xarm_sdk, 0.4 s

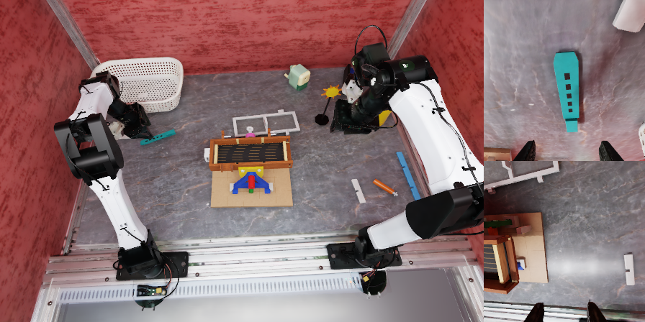R 277 -229 242, 21 16 -97, -10 -98 -18, 31. L 440 351 67, 12 -33 -94, 97 23 4, 51. Camera -133 34 831, 49 0 -87, -5 -100 -2
right.set_servo_cartesian([277.4, -228.8, 242.0, -169.4, -10.7, -7.8])
right.set_gripper_position(300)
left.set_servo_cartesian([440.0, 351.3, 67.1, 177.3, 20.3, 102.6])
left.set_gripper_position(487)

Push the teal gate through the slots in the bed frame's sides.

right.set_servo_cartesian([295.0, -269.5, 250.2, -154.7, -17.9, -3.6])
right.set_gripper_position(304)
left.set_servo_cartesian([447.4, 345.3, 48.2, 179.8, 19.8, 108.7])
